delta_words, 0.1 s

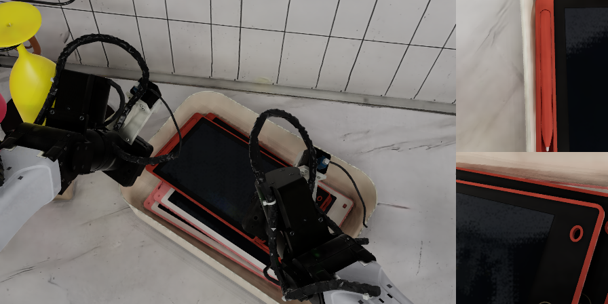R 74 713 321, -14 73 67, 88 40 -26, 43. L -135 690 403, 34 82 46, 81 -1 -59, 3. Camera 766, 1 86 51, 100 -1 0

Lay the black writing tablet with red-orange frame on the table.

R left 15 up 17 away 8 tipaway 3 cw 9 tipleft 5 open 1 L right 0 tipaway 0 close 3
